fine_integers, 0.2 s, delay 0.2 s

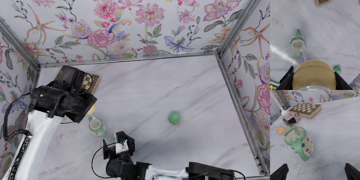R 242 96 105, 85 35 -39, 27 -93 -25, 91. L 331 178 275, 30 -11 -95, 70 -65 30, 60. Camera 50 2 902, 47 -2 -88, -8 -100 -2
24215,9621,10519,-23502,-1328,-14731,9059,33127,17760,27524,26431,11748,3402,5971

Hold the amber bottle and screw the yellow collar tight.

24797,13474,9195,-22265,-2401,-17877,9259,31557,18722,26714,27061,12443,2359,5526
